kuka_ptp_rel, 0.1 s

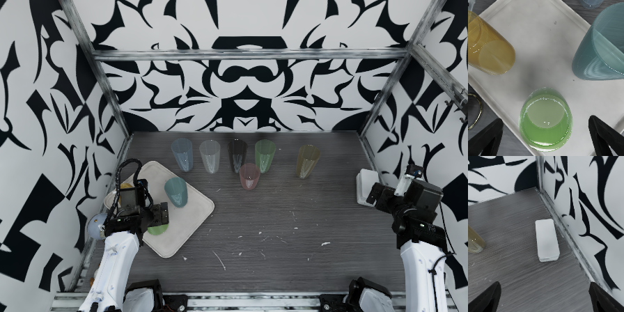R joints -23 49 46 -32 -1 -1, 272 -421 228, 76 -32 -57, -38 -92 0, 89. L joints 7 56 36 -33 0 0, 267 345 112, 58 9 -81, 14 -99 -1, 89. Camera -118 66 894, 63 -1 -78, 0 -100 0

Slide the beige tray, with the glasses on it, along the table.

R: PTP_REL {A1 0.47, A2 -0.29, A3 -0.12, A4 0.03, A5 0.71, A6 0.49}
R: GRIP(90.0)
L: PTP_REL {A1 -2.69, A2 0.15, A3 1.46, A4 -2.19, A5 -1.42, A6 1.93}
L: GRIP(78.1)
